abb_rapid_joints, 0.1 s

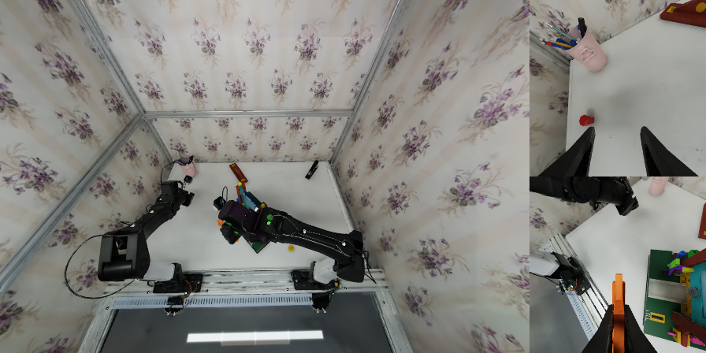R joints 71 86 90 -53 7 21, 139 66 282, 33 60 -73, 77 -62 -15, 9. L joints 5 84 46 -2 0 28, 406 343 127, 77 8 -63, -21 -90 -37, 52. Camera -128 -71 883, 65 -1 -76, -2 -100 0
T_ROB_R: MoveAbsJ [71.1,85.6,89.6,-52.5,6.9,21.2], vmax, fine, tool0;
T_ROB_R: g_MoveTo 9.1;
T_ROB_L: MoveAbsJ [5.1,83.8,46.0,-1.6,-0.5,27.7], vmax, fine, tool0;
T_ROB_L: g_MoveTo 52.1;

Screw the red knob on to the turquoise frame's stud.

T_ROB_R: MoveAbsJ [73.7,87.7,86.7,-47.9,10.2,24.7], vmax, fine, tool0;
T_ROB_R: g_MoveTo 0.0;
T_ROB_L: MoveAbsJ [6.7,87.6,53.0,-11.4,-1.8,24.8], vmax, fine, tool0;
T_ROB_L: g_MoveTo 51.7;
